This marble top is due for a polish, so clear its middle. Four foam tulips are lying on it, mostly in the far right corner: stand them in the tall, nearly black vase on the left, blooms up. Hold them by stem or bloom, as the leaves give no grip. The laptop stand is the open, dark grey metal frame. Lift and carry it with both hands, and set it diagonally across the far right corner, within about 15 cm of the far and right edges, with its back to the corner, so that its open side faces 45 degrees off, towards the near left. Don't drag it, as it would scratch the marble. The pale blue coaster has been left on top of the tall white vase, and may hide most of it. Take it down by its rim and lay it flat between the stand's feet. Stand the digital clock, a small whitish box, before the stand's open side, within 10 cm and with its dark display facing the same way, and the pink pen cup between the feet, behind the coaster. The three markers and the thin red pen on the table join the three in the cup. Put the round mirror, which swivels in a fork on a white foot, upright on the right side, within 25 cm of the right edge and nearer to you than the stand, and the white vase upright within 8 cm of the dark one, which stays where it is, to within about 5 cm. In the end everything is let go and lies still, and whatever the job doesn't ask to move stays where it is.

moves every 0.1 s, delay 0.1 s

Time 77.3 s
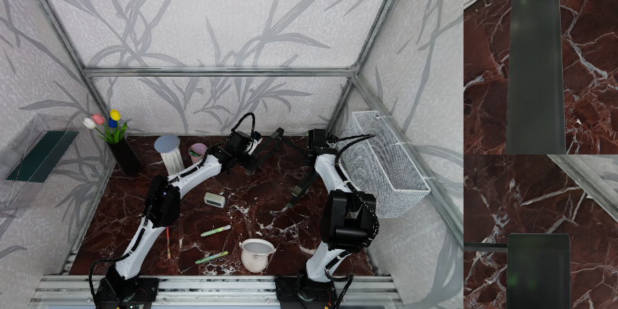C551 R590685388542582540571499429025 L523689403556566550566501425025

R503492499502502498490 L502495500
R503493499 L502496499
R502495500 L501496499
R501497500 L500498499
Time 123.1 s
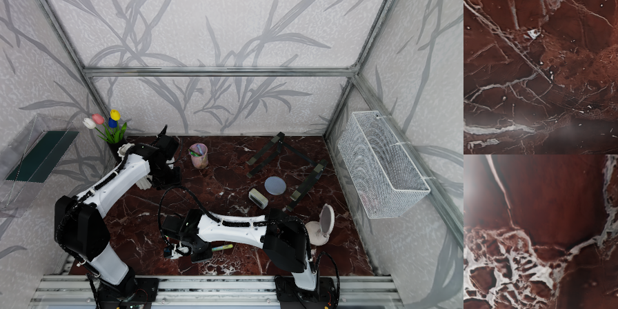C551 R478702304500600504482496598010 L441686357515599509598485510043

R516433547501515530491 L471499410455492501500
R506439554503514531491 L480508435468494501500
R498441560505514532491 L487517455478497501500
R490443567507513533491 L493510469486499501500
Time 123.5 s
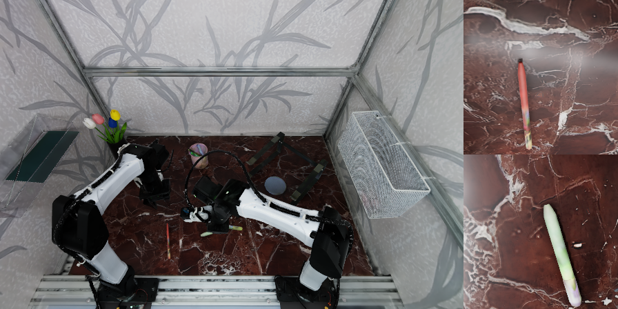C551 R485683321475596508506493600010 L434689340514597478597491521043

R483441573510513534491 L496502476489499500500
R476440579513512535491 L497496480491499500500
R470440584515512534491 L496495480491499500500
R466449586515511532491 L496495480491499500500
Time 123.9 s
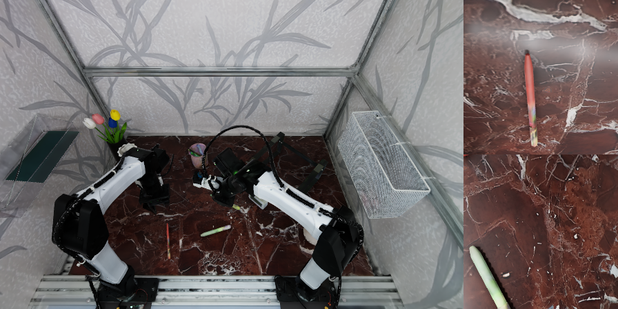C551 R485672342453586520526492596010 L433691338514596475597492522043

R465455587515511530491 L496495480490499500500
R464459586516510528491 L496495480490499500500
R463457586517510527491 L496495480490499500500
R461457586518509526491 L497495480491499501500
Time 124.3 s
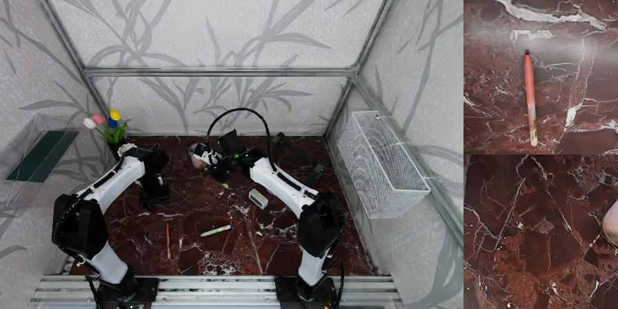C551 R477669367440573533540492591010 L433691338514596474597491522043

R462458585519509525491 L497496482492499501500
R462463583518508523491 L497497485493499501500
R462465581518508522491 L498498489495500501500
R466466574517507519491 L499498493
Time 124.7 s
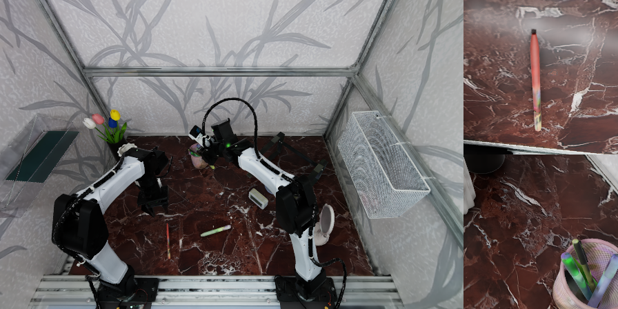C551 R465670391433560545550491586010 L432690334514594469597493523043

R471467566517506517491 L499499497
R480465550515505514491
R488463538514504512491
R496463524512503509491
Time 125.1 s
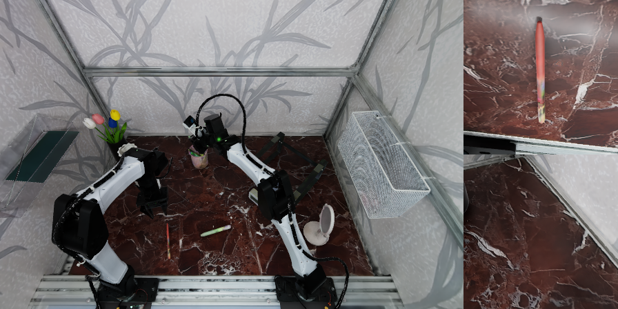C551 R455672409429549551554490584010 L432690333514593467597494523043

R500463516511503508491
R502466512510503507491
R503468511509503506491
R503468511509503506491
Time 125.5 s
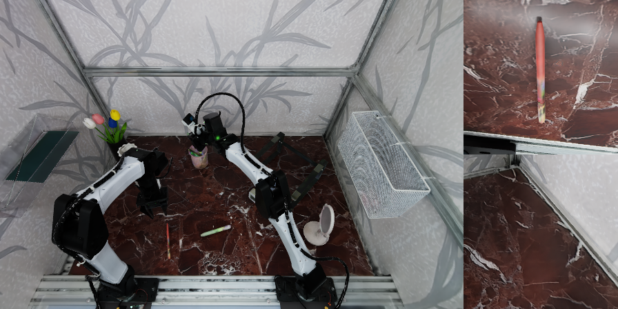C551 R453671411429547552554489583010 L432690333514593467597494523043

R503468511509503506491
R502469510509502506491
R501473508508502505491
R501481504505501504491
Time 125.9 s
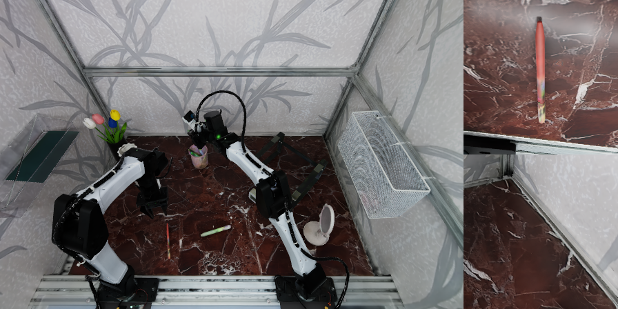C551 R454668413428543555556488582010 L432690333514593467597494523043

R500489501503500502491
R500494499
R500496498
R500497498
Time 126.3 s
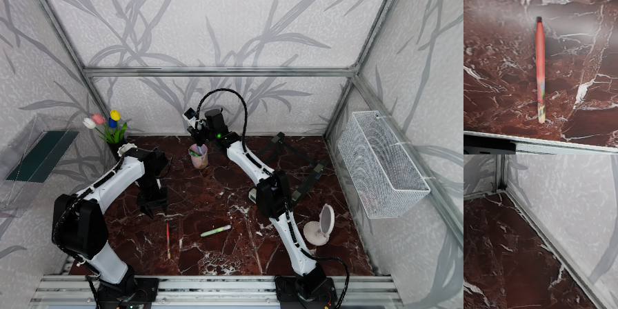C551 R454664414428538558557486581010 L432690333514593467597494523043

R500497498
R500497498
R500498498
R500498498
R500498498
R500498498
R500498498
R500498499
R500498499
R500498498
R500498499
R500498499
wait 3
R499502499501500501491 L501512506503501499500
R498504500503500502491 L502525513506502499500
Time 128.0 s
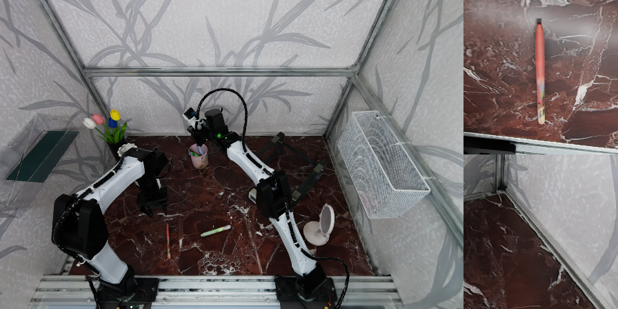C551 R454664414428538558557486581010 L432690333514593467597494523043

R496516498503500502491 L502542514505502499500
R495526498503500503491 L503553515505503499500
R494535497503500502491 L502554513502502499500
R495537497503501502491 L502551511
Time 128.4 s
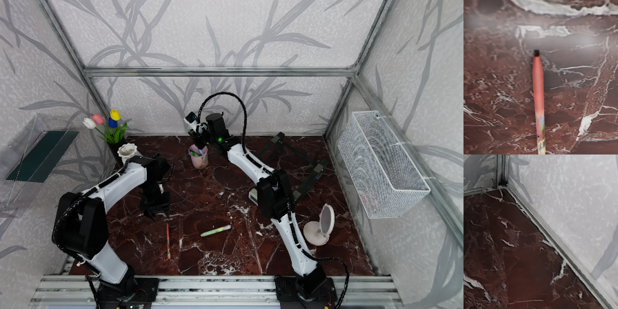C551 R455670413428538558557486581010 L432701334514594470597493521043

R495533497503501502491 L502543509500500499500
R495527496504500503491 L502537506
R497521498504500503491 L502530502499500500500
R500521499503501502491 L501525499
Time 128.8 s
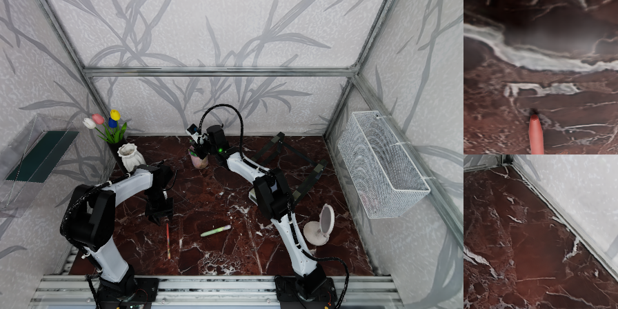C551 R454682411428540557556486581010 L432712335514594469598493521043

R502521500 L502521498
R504522501501501501491 L501519497
R503518501501501501514 L501518497
R501513501500501500510 L501518497497499501500
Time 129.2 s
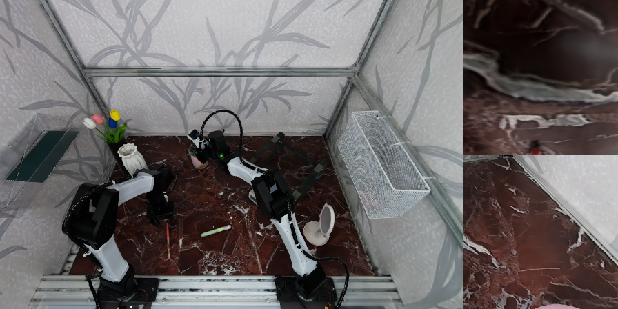C551 R455688410428539557556486581010 L432717334514594470598492520043

R499511501500501500515 L501515498497499501500
R500511501500501500506 L501513497496500501500
R500510501 L500510497496500501500
R500511501 L500508496496500501500
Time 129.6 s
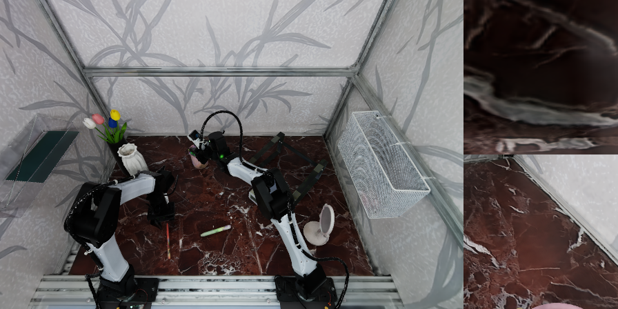C551 R455688410427538557556486581025 L432720334514594470598492521043

R505507496499500499500 L500507496497500501481
R510503492499499497500 L500507496497500501481
R521497477498497491500 L500507496497500500465
R528487464499494486500 L501507497497499500475
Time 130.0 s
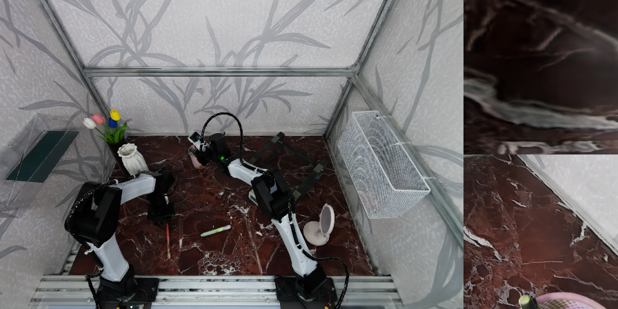C551 R456690409427539557556486582025 L432720334513594470598493521025

R535492443497489475506 L501506496497499500491
R537501427495485466506 L500506496496500500494
R538516416492483460508 L500499493495500501494
R540530410488483456505 L499492490494500501494
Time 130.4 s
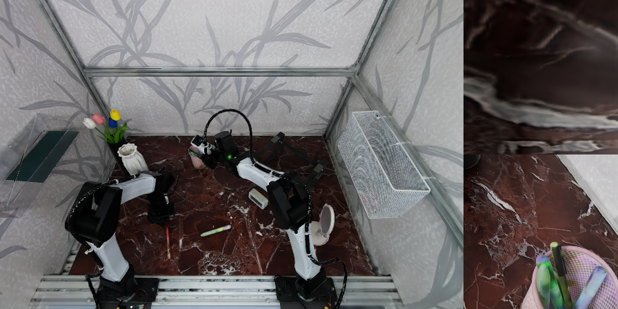C551 R466682396431550552547476585031 L432720334513594469598493521007

R539538406486483454507 L498477492496500501494
R543539405485483453505 L498462495
R547536406486484452506 L503454524510502500494
R550531406486485452500 L508451549523503498494
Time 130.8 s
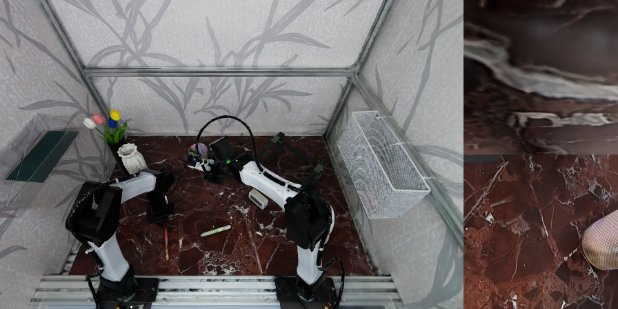C551 R474681370446575539522468592040 L431718332512593465598495521007

R550526407487486453500 L511450567532504498494
R550522408488486454500 L513452574535505498494
R543520416490486458500 L514449578536505498494
R535516423492487463500 L514445579538504497494
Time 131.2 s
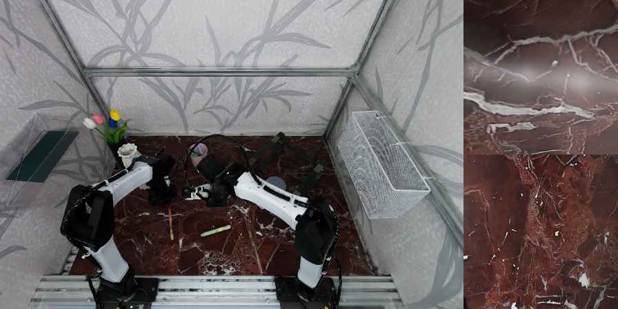C551 R483684340476594524490473596043 L435705351514599490598488516007

R521520449494491474500 L515438578538504497494
R510524472495496484500 L515434577538503497494
R510521489496500489500 L516427576538503497494
R513521496495502490500 L516424575539502497494
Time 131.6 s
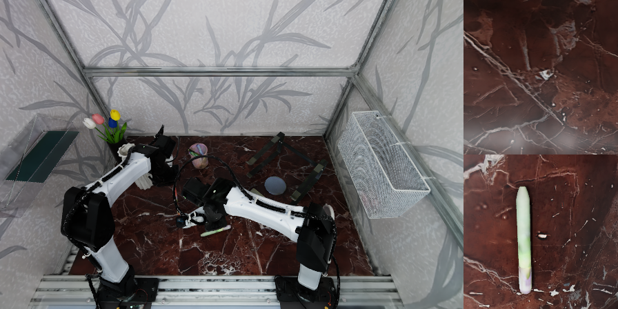C551 R484686324489597520473478594043 L440691371516597520598482508006

R514521495495501489500 L515421574539501497494
R514520495495501489500 L515420573539501497494
R514520495495501490500 L516414575543500496494
R514520495495501490500 L517407577547499495494
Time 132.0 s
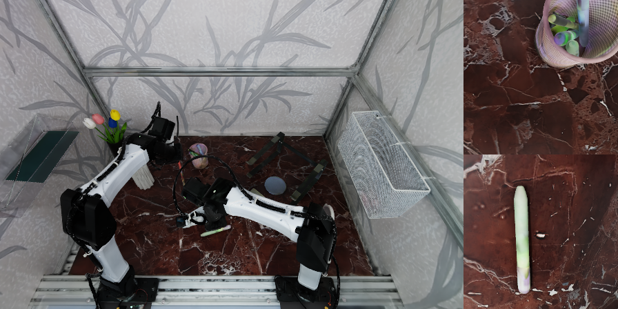C551 R484686324489597520474478594043 L444673389519585549597478501006

R514520495495501489500 L517409574551498493494
R512518496496501490500 L517411572554497492494
R510513497497501492500 L514438560550497492494
R508505498498501496500 L512465549545497492494
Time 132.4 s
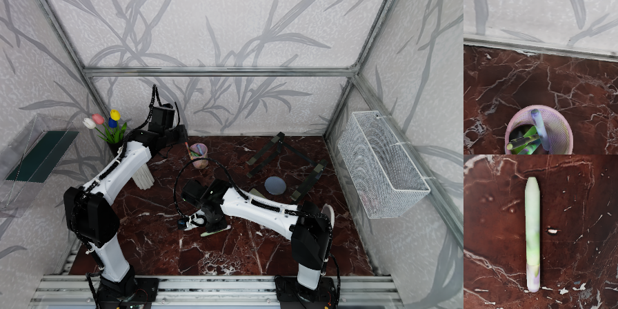C551 R486690323496598517473483595043 L449657407522560577596474493006

R505500499 L508491533532498495494
R502499499 L507497524523499496494
L505478518520499496494
L504462514519500496494
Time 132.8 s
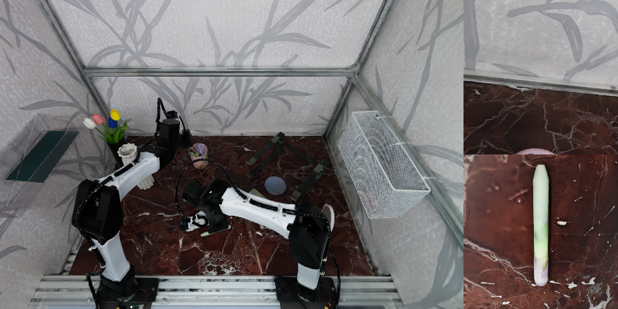C551 R488691323499599515473485595043 L451668414521547585596474490006

L503456512518500496494
L502459509515500497494
L501463508514500498494
L501465507513500498494
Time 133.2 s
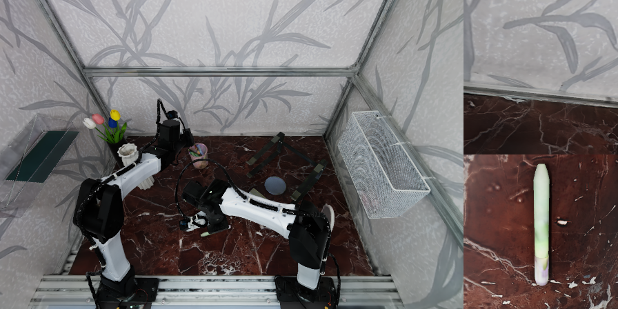C551 R488691323499599515473485595043 L451667416522543588596473489006

L501467506512500498494
L501470505510500498494
L501475503508500498494
L500480502506500498494
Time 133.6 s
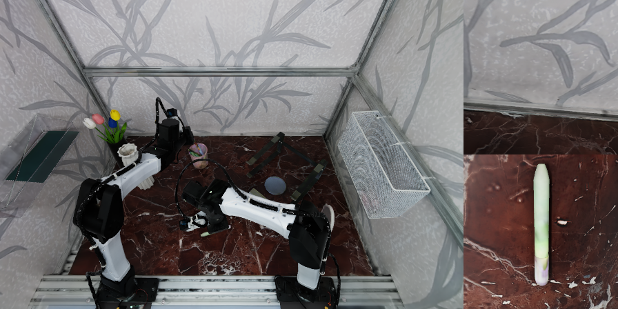C551 R488691323499599515473485595043 L451663417522537590596474487006

L500483500504500498494
L500486499503500499494
L500488499
L500490499
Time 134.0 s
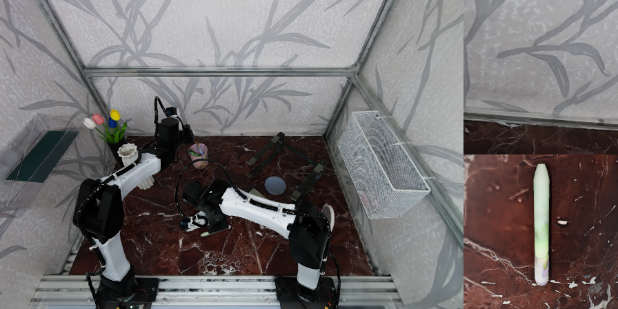C551 R488691323499599515473485595043 L452661418522534591595473487007

L500494499
hold
L500503500
L500504500
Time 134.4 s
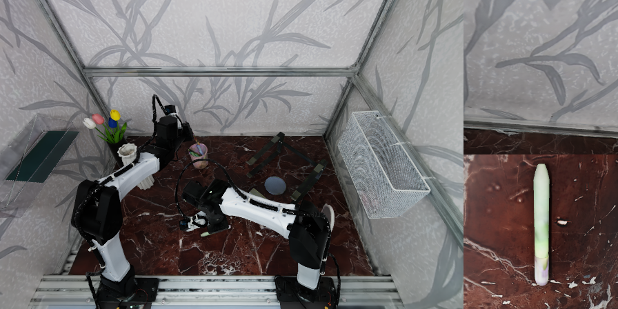C551 R488691323499599515473485595043 L451658418523532592595473486007

L500504500
L500504500
L500504500
L500504500
L500504500
L500504500
L500504500
R496508500498500498500 L501506501500500499494
R492518499496501495500 L501509503502500499494
R481537500494501490500 L502519505
R473556501491501486500 L502531506
R472562499492500487500 L502544506
R476557498494500491500 L502553508
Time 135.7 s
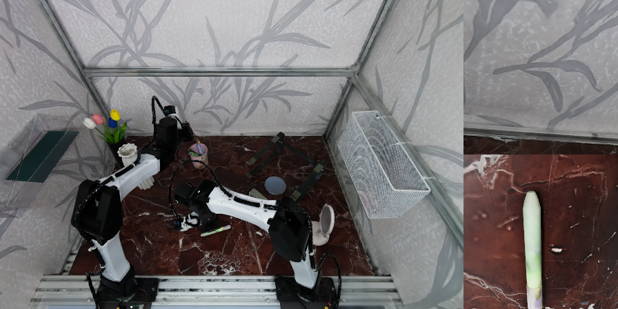C551 R482697325503599513474489596043 L452658418523528593595472485007

R482543498497500496500 L502557508
R483534501 L501557507
R490530500 L501551506
R495529499499499498500 L502547505
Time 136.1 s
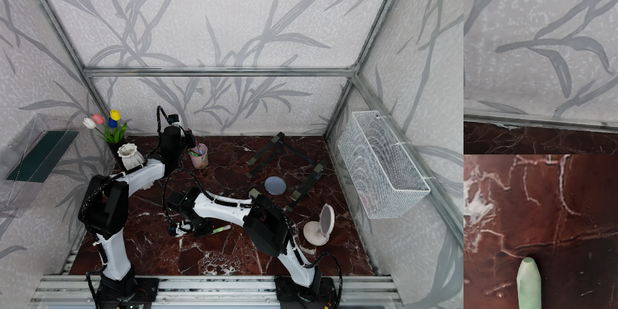C551 R476712325510599508473495596043 L452669419523529593595472485007

R500527497498499497500 L504544503498499500494
R505528495498499495500 L505543501
R507529494497499494500 L505542500497500501494
R508529493497499494500 L504542499496500501494
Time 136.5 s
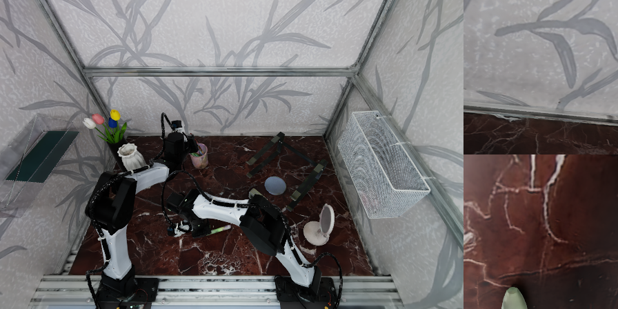C551 R473716326507599509473493596043 L454678420523529593595472485006

R508526494497499494500 L501537499496499501514
R508523493497499494500 L500533498495499501510
R507520494497499494500 L498530498495499501514
R508519493497499494500 L498528498495499501505
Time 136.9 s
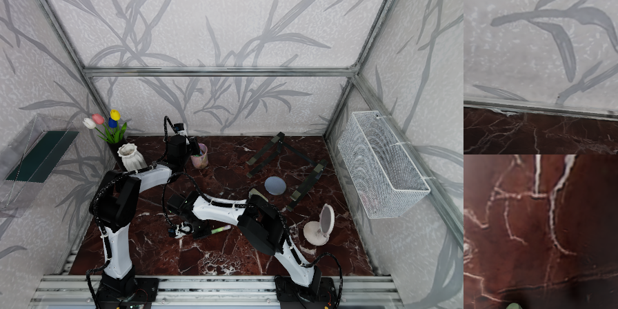C551 R474718326508599509473493596043 L455681421523529593595473485018

R508518493497499494484 L498529498495499501500
R508517493497499494484 L498529497495499501500
R508517493497499494465 L497523491494500501500
R508516495498499495473 L497509486495500501500
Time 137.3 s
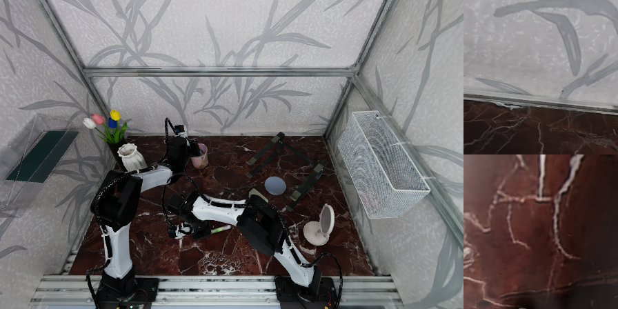C551 R474719325509599508473494596020 L454686420523531592595473486022

R508511496498499496489 L493487474496501502500
R509511496498499495489 L489470463497502503500
R511504494497500494489 L475464447495504507517
R514497493497500493490 L464463440495505509517
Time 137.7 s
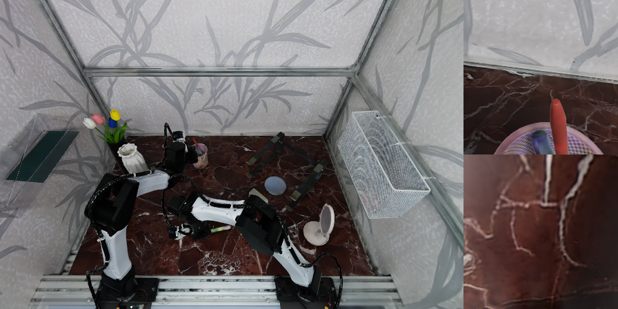C551 R474720325509599508473494596012 L452689414522538590596474488022

R513481494497500494490 L455471434492506511523
R511465494496500495490 L449482433490505512515
R505448513498504505490 L450489431488506513522
R498436533501508515490 L453494429486508513514
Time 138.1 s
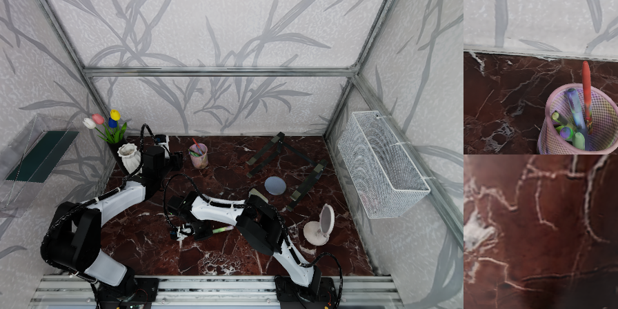C551 R476717324514599506473498596012 L437676392520544588598483486056

R499429550502513523490 L455494427486509513515
R501419563504517528490 L457495426486510512509
R497414566506517532490 L458495426486510511505
R493414564507517533490 L459496427487509510500
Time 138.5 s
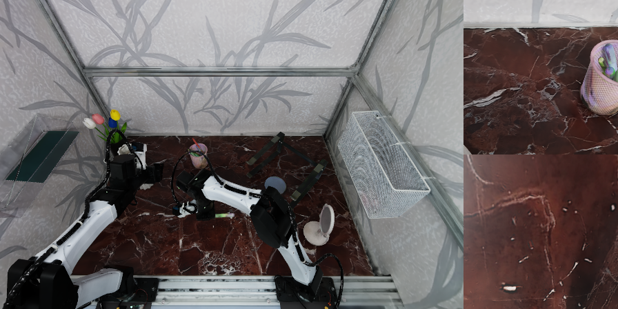C551 R477703339498600505489495599012 L420669373516552584599493485074

R489417564508517535490 L465496440489506508500
R486417567509517537490 L472494452492503506500
R483415572511519541490 L486495472495502502500
R479411577513519544490 L494491486498501500500
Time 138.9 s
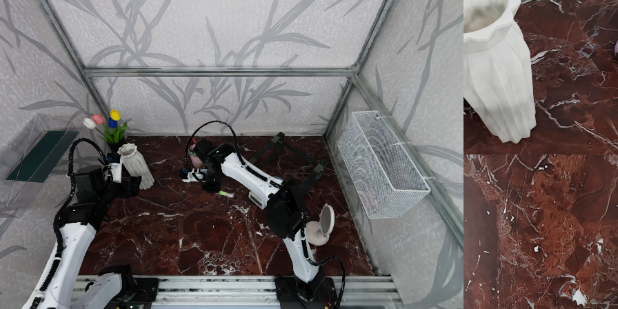C551 R477687360472595513512490599012 L405666357510559580599500487075

R475412582515519547490 L502490494
R471412586518519550490 L503489496
R468421586520517551490 L504489496502502499500
R466427585522516552490 L504489497502502499500
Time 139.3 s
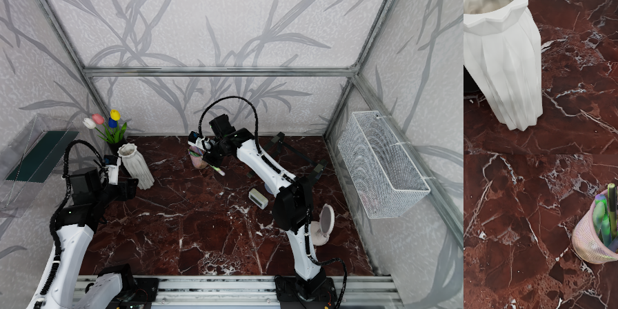C551 R472670383444576532538489592012 L404666355510561579599500488075

R465440577524513549490 L503489497502502500500
R465451570525511546490 L503489497502502500500
R470467553521507535490 L503489497502502500500
R477475539518504525490 L502492497
